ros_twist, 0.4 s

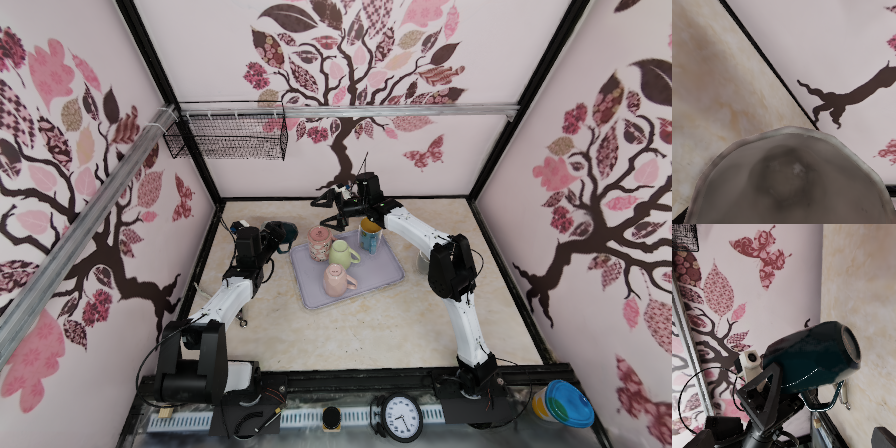R 455 110 228, 6 96 -26, -2 -26 -96, 93. L 413 261 178, 90 -16 -40, 25 -56 79, 84. Camera -138 75 877, 64 -2 -76, -3 -100 0

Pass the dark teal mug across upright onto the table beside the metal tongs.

right_twist: {linear: {x: -0.007, y: -0.035, z: -0.028}, angular: {x: -0.63, y: -0.88, z: 0.19}}
right_gripper: {position: 0.093}
left_twist: {linear: {x: -0.040, y: 0.041, z: -0.050}, angular: {x: 0.84, y: 0.62, z: -0.27}}
left_gripper: {position: 0.063}
